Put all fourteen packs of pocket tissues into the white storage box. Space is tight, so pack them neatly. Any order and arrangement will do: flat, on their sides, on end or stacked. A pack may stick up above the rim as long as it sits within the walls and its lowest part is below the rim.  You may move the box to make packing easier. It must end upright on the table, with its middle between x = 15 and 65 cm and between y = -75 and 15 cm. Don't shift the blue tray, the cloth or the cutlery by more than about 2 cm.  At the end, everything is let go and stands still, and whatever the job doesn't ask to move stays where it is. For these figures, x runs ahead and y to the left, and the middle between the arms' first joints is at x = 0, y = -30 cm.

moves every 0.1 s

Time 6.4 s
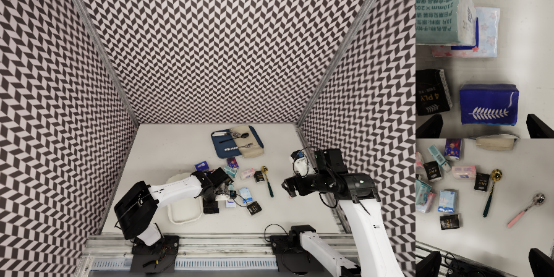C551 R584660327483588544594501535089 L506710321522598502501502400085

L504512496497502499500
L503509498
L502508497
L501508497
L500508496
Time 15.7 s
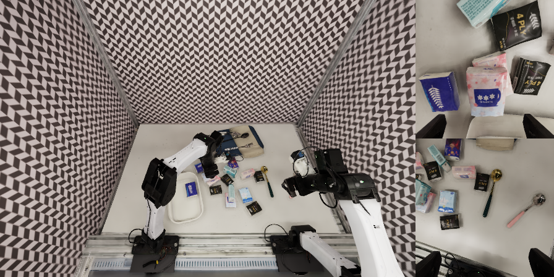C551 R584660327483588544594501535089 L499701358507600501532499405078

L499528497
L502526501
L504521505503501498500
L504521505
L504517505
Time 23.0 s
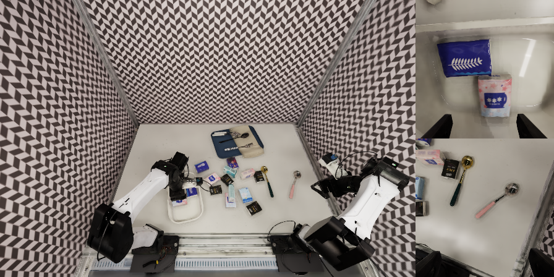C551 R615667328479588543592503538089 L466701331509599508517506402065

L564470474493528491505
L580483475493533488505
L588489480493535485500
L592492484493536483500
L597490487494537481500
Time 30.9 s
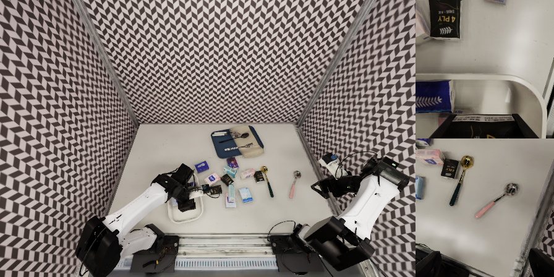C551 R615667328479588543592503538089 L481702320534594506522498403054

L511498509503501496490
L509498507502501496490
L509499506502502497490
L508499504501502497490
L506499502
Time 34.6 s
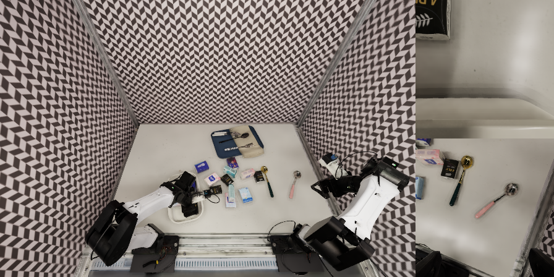C551 R615667328479588543592503538089 L484716322537593507521499402073

L504421506501504500500
L504421506499509502500
L506445509494523508505
L509463514492535512505
L517482525494548513506
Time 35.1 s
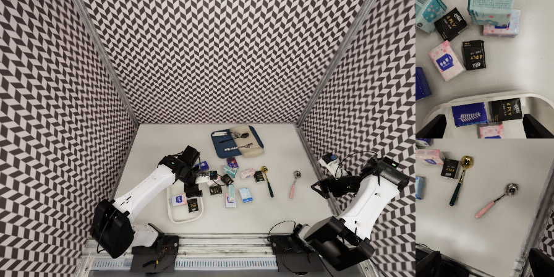C551 R615667328479588543592503538089 L491688335537593504501504400078

L520491530496557512500
L523499533499563511506
L523506534500566510505
L518521528500561510505
L512534522500556510500
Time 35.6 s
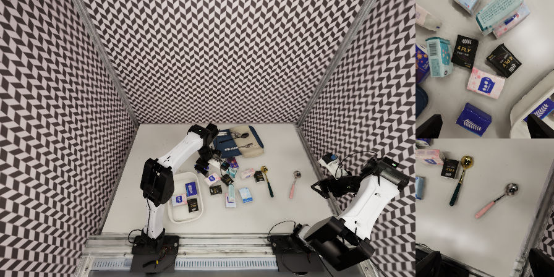C551 R615667328479588543592503538089 L503690356524596487437505422086

L502539504499540509500
L496537495498526507500
L492522491498515505500
L495512494499509504500
L497507496499506503500
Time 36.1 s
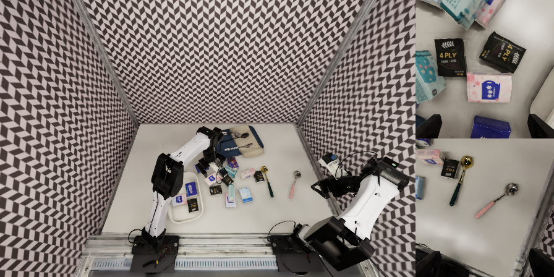C551 R615667328479588543592503538089 L504700357516597482419502441087

L497507495499504504500
L497506494498503504500
L497506493498503504500
L497506493497503504500
L497505494497502503500
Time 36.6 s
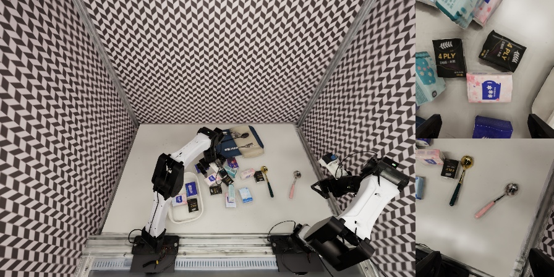C551 R615667328479588543592503538089 L504700357514597482418502443087

L496504495497501503500
L497501497
L498500498
hold
hold
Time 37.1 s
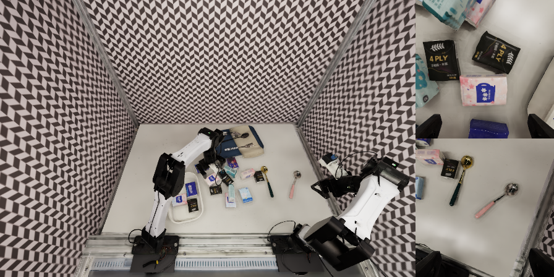C551 R615667328479588543592503538089 L503702356511597480417498444087

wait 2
L502515500
L503530499500499499500
L503534500
L505529504502499498500
L508517508504499496500
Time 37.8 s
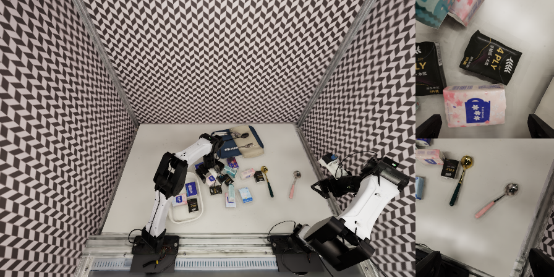C551 R615667328479588543592503538089 L501710354509597476417494444087

L507510508504499496500
L506506506503499497500
L505503505503499497500
L504503504502499498500
L504503503
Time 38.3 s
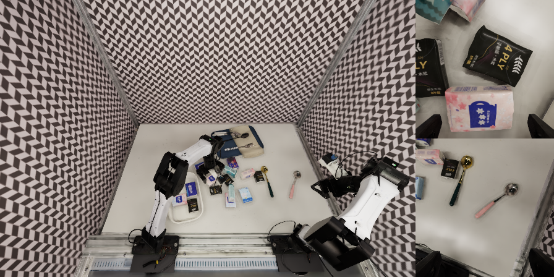C551 R615667328479588543592503538089 L502713355511597478417497444087

L504505503
L504508503
L503511502
L503513502
L503514502
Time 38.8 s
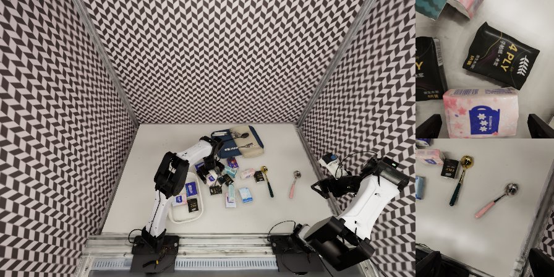C551 R615667328479588543592503538089 L502716355511597479417497444087

L503514502
L503512502
L503509502
L503506502
L503504502
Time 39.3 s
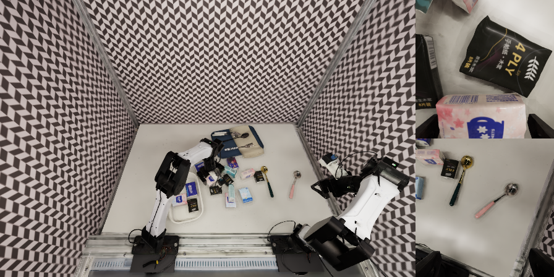C551 R615667328479588543592503538089 L503719355511597479417498444087

L502503501
L502503501
L501503500
L501503500
L501502500500499499468
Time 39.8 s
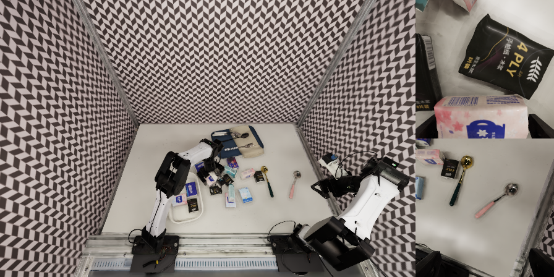C551 R615667328479588543592503538089 L503720355511597480417498444080

L501500501500499499468
L501499500500499499483
L501499500500499499492
L501499500500499499492
L501499499499499499492
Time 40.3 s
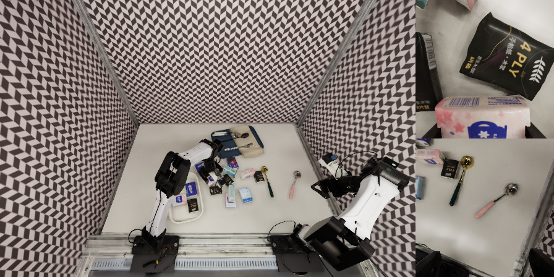C551 R615667328479588543592503538089 L503720356512597480418498443064

L501469499
L500440500
L499419498500498499490
L496410493500496499490
L482420472498482501490
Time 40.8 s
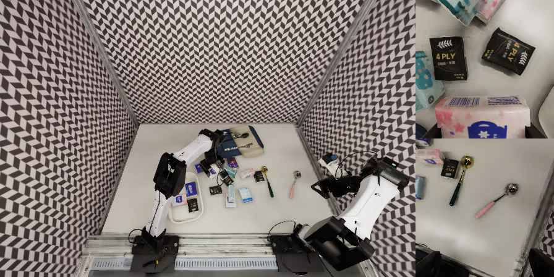C551 R615667328479588543592503538089 L505702358515597483420501441064

L472432457497469501490
L462453442497454501490
L460468440498444500490
L463485445500438499490
L469494454503434498490
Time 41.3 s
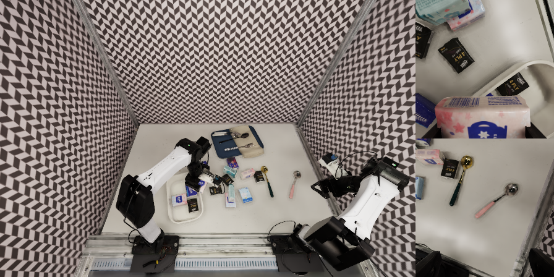C551 R615667328479588543592503538089 L488689332519597487464495407064

L475512464504438498490
L479525471505443499490
L488532490506460499490
L497532506507474499490
L505517518509485498490
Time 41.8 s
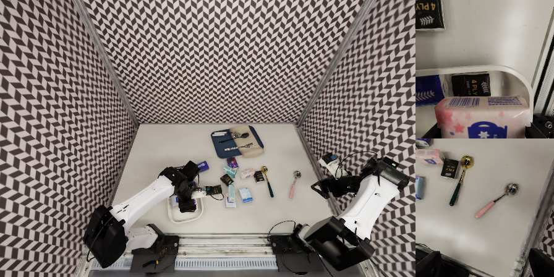C551 R615667328479588543592503538089 L480700317520598495515492401064

L507505520509492497490
L506497517508496497490
L504496513507498499490
L502496511506499500490
L501497510505499500490
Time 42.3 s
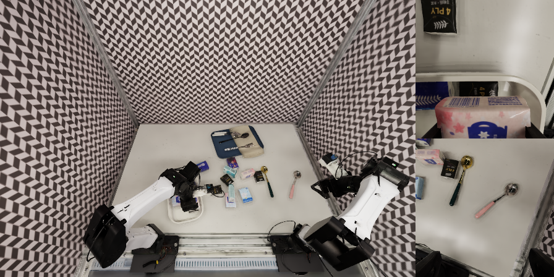C551 R615667328479588543592503538089 L481702320522597501521496402064

L501497508505499500490
L501497506504500500490
L500497504
L500497502
L501497501
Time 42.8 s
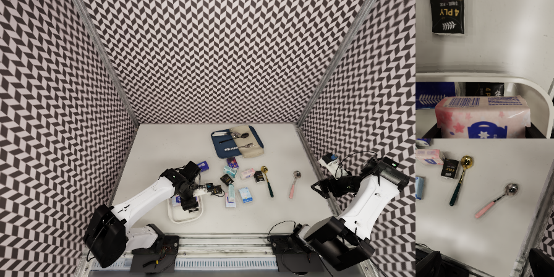C551 R615667328479588543592503538089 L481702322522598504522499402064

L501497500
L501497500
L501498500
hold
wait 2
L501509500500500499490
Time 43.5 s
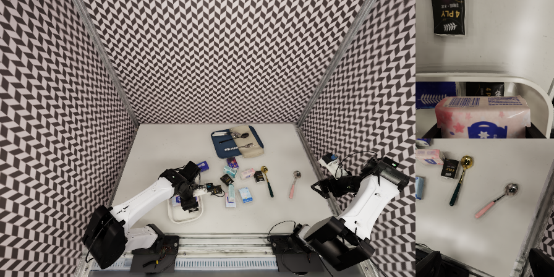C551 R615667328479588543592503538089 L481701322522597505522500402064

L501519500500501498490
L500527499
L499531498
L501527499
L502525500
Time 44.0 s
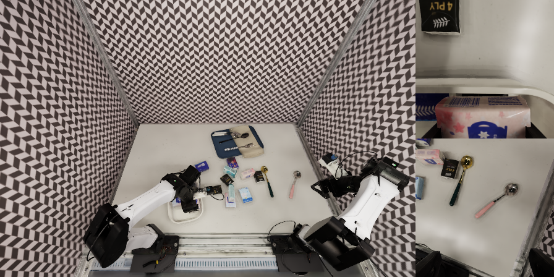C551 R615667328479588543592503538089 L482709322523597506521501402064

L502521499
L501518499
L501513498
L500511497
L499510496497500500490
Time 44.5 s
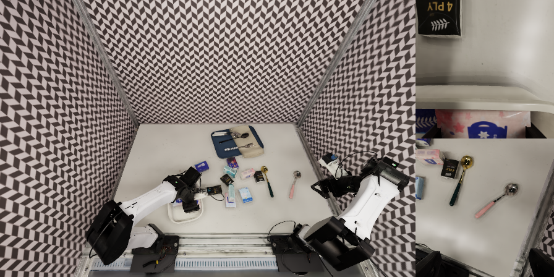C551 R615667328479588543592503538089 L482712323524597508521503402064

L497510495496500500490
L497509494496500500490
L497509494496500500490
L497509494496500500518
L497509494496500501518
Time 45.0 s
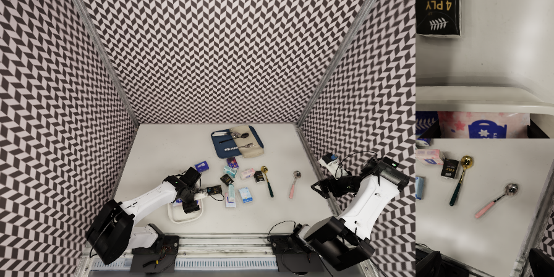C551 R615667328479588543592503538089 L482713323524597507521502402074

L498507494496500501512
L499504496
L499502498
hold
L499473499
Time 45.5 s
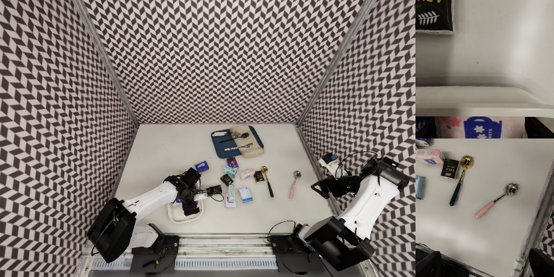C551 R615667328479588543592503538089 L482714322524597504521499402080

L500445499
L512434508501501498500
L521438513502502496500
L537465520499503496500
L553484527497504495500
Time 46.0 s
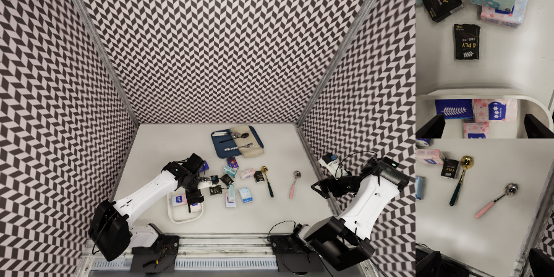C551 R615667328479588543592503538089 L491695329529596506519501402080

L562498535498504493494
L565502539501503491494
L550509531503501491500
L537515522504500492500
L521510512503499494500
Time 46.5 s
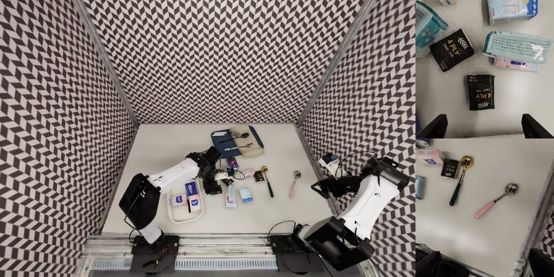C551 R615667328479588543592503538089 L508701340534594503514498401075

L513503507503499495500
L509499503502499497500
L507498502
L505498501
L505498500
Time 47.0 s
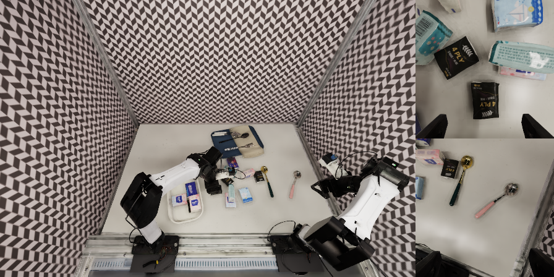C551 R615667328479588543592503538089 L510702342537593505515499401075

L504498500
L503499500
hold
hold
hold
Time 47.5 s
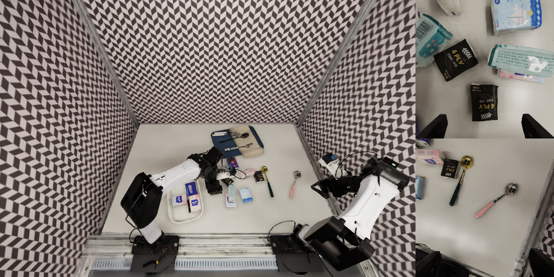C551 R615667328479588543592503538089 L511701341537593505515499401075

hold
L501519500
L501538500500501500500
L500546499
L500542500
L503527504
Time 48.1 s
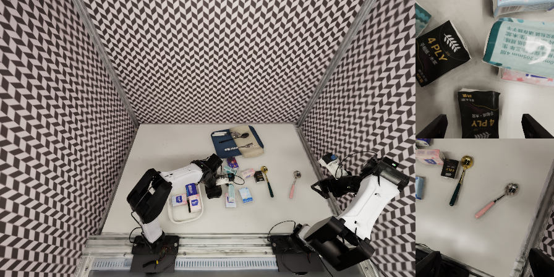C551 R615667328479588543592503538089 L510715340535594503515497401075

L504518506503501497500
L503514505
L501513502
L499510501
L498507500
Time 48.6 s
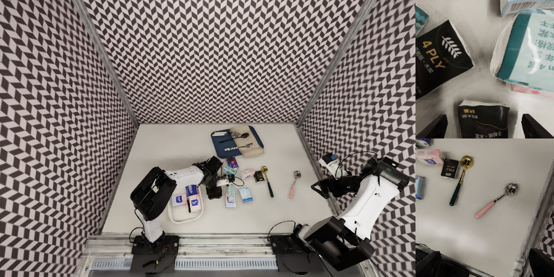C551 R615667328479588543592503538089 L512719342537593505515499401075

L498505500
L497504499
L497505498
L497504498
L498503499
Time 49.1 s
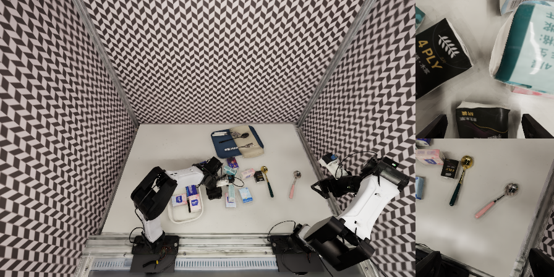C551 R615667328479588543592503538089 L511720341538593505515499401075

hold
L500500499500500500460
L500500499500500500460
L500500500500500500471
L500499501500500500490
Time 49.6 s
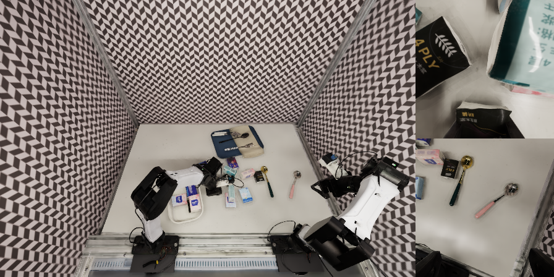C551 R615667328479588543592503538089 L511721341538593504514499401034

L500499500500500500493
L500499500500500500493
L500499500500500500493
L499472500
L499444500
L494424499
L489415498
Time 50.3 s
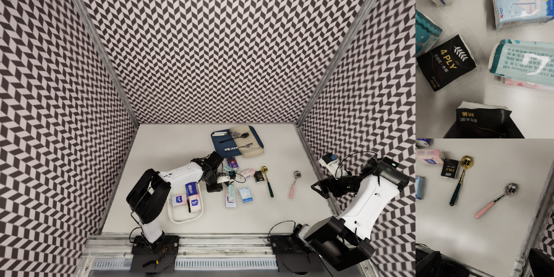C551 R615667328479588543592503538089 L512707342538592505514500401034

L466432488500498500490
L446451481497498503490
L428472475496497504504
L420483471497498503500
L416496466497499503500
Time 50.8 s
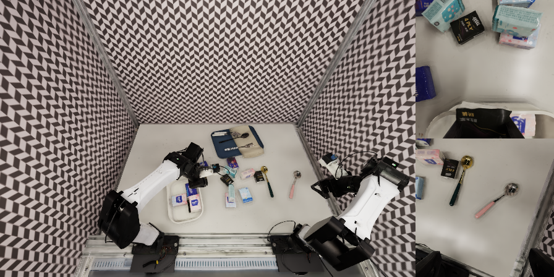C551 R615667328479588543592503538089 L493691339539592509520501402034

L419501466497500502490
L430511470
L440521472498504500504
L464528478499506499500
L483530484500507499490
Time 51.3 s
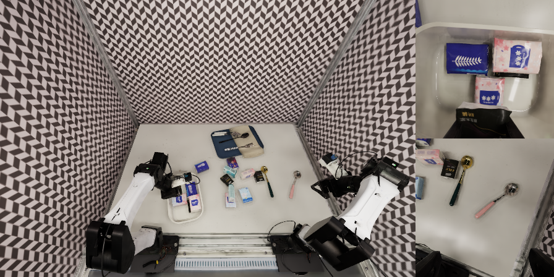C551 R615667328479588543592503538089 L462699329536593507527497404034

L498517492502507498490
L502505500504505498504
L503497504504503498500
L502496502503501498490
L502497500
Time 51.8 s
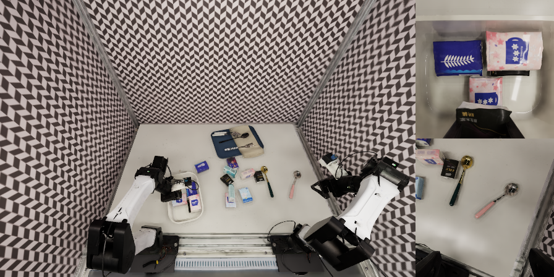C551 R615667328479588543592503538089 L462702328537593507521499402034

L501497499
L501497499
L500498498
hold
hold
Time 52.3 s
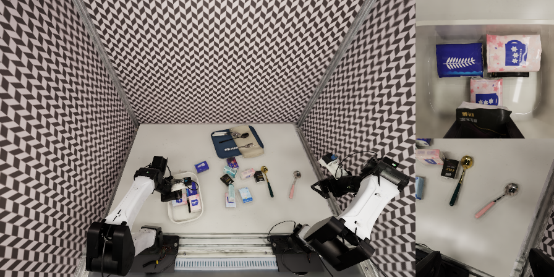C551 R615667328479588543592503538089 L463701328538592508521500402034

hold
hold
L500509499
L500517498
L500523500500500499504
L500524504
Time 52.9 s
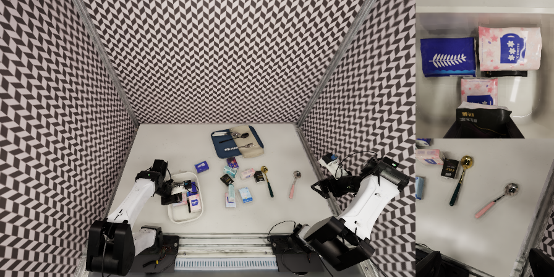C551 R615667328479588543592503538089 L463705326538592506521498402034

L501521507502500499490
L501519508
L502514509503501500490
L501511508503501500504
L501507507
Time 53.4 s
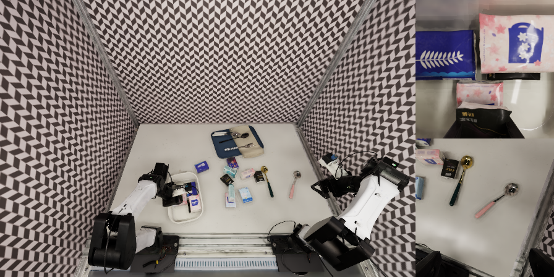C551 R615667328479588543592503538089 L463713327539592506521498402034

L501505505502500500490
L501503505
L501502504
L501502503500500500504
L501502503
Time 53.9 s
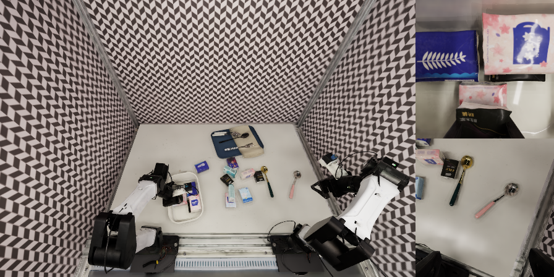C551 R615667328479588543592503538089 L463713327539592508521499402034

L501502502500500500527
L500501502500500500527
L500500501500500500517
hold
hold
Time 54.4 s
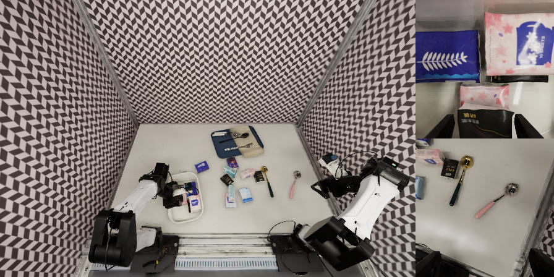C551 R615667328479588543592503538089 L463714328539592507521499402060

hold
L500479500
L500458500
L502447504501500501500
L503447504500499501500
L511463513495497505500
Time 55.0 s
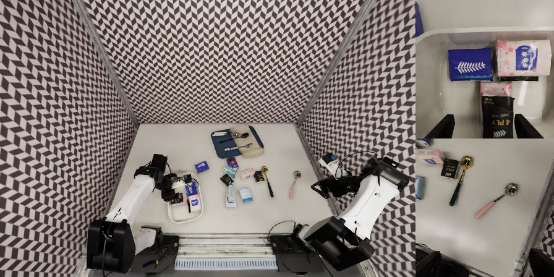C551 R615667328479588543592503538089 L464698332539591512521504402060

L519475525493494509500
L528486547492491513509
L530494563493487517509
L531497573494484519510
L531499576495483520505
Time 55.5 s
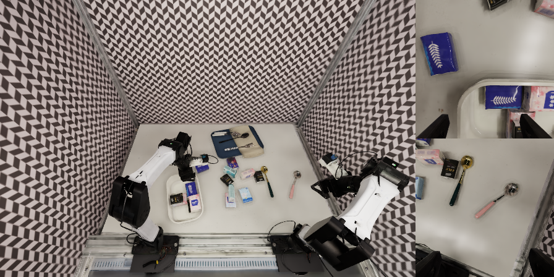C551 R615667328479588543592503538089 L478694352529596505525498403071

L527504569496484519507
L523509561495485518500
L511520537495488515500
L501527519495491513500
L492520501496494510500
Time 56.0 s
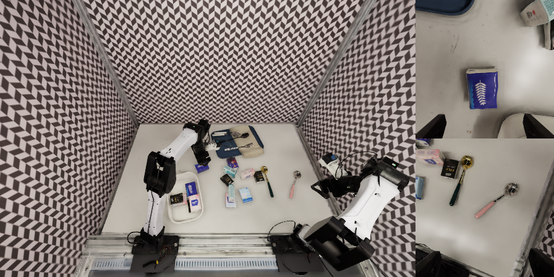C551 R615667328479588543592503538089 L490701376512599502539497408078

L493508500499496507500
L495500501501497505500
L496499501501498504500
L496499501501499504500
L496499501501499504500
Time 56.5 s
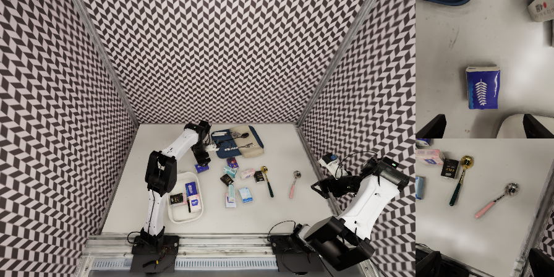C551 R615667328479588543592503538089 L490702376510599502541497409078

L497499501501500503500
L498499501
hold
hold
hold
